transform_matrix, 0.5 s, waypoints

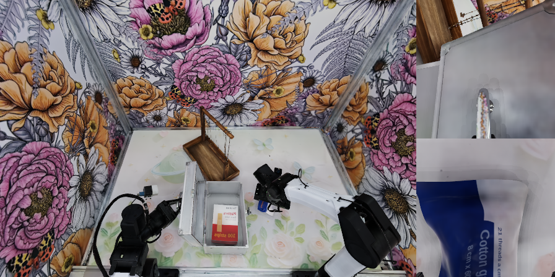R 296 -167 50, 27 -13 -95, -33 -94 3, 92. L 215 194 200, 71 -65 -27, -2 -40 92, 8. Camera -71 75 892, 64 3 -77, 2 -100 -3
right matrix: 0.905 -0.327 0.271 0.296 -0.303 -0.944 -0.129 -0.167 0.299 0.034 -0.954 0.050; gripper: 0.092
left matrix: 0.705 -0.018 0.709 0.215 0.645 -0.400 -0.652 0.194 0.295 0.917 -0.270 0.200; gripper: 0.008

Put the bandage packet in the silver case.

right matrix: 0.906 -0.319 0.279 0.302 -0.304 -0.948 -0.096 -0.161 0.295 0.002 -0.956 0.005; gripper: 0.094
left matrix: 0.705 -0.020 0.709 0.215 0.645 -0.399 -0.652 0.194 0.296 0.917 -0.269 0.200; gripper: 0.000
